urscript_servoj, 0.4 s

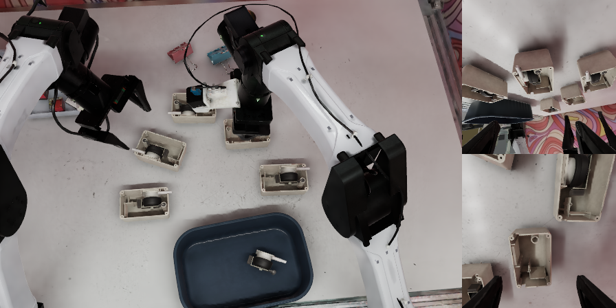R joints 30 135 127 -77 -5 -64, 410 -58 93, 4 11 -99, 100 4 4, 77. L joints -9 122 106 -79 33 -70, 371 150 117, -16 -53 -83, 90 -43 9, 77. Camera 10 -15 878, 38 -2 -93, 1 -100 2
servoj([0.5173, 2.3579, 2.2159, -1.3493, -0.0885, -1.1107]) # right
rq_move(45) # right
servoj([-0.1655, 2.1317, 1.8474, -1.3871, 0.5730, -1.2276]) # left
rq_move(44) # left

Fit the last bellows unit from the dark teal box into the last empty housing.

servoj([0.5186, 2.3789, 2.2219, -1.3955, -0.0856, -1.1231]) # right
rq_move(43) # right
servoj([-0.3120, 1.8187, 1.5371, -1.2101, 0.5459, -0.4201]) # left
rq_move(42) # left
